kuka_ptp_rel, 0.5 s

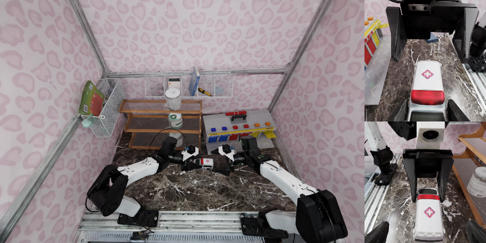R joints 18 74 44 -14 -66 -42, 233 -69 201, 0 96 -29, 100 0 0, 88. L joints -32 82 41 11 53 24, 235 2 177, 1 -95 -30, -100 -2 3, 44. Camera -133 25 898, 66 9 -74, 8 -100 -5

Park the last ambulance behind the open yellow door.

R: PTP_REL {A1 0.03, A2 0.06, A3 0.03, A4 0.09, A5 0.00, A6 0.03}
R: GRIP(89.1)
L: PTP_REL {A1 -0.19, A2 0.15, A3 -0.11, A4 0.32, A5 -0.17, A6 -0.15}
L: GRIP(0.0)
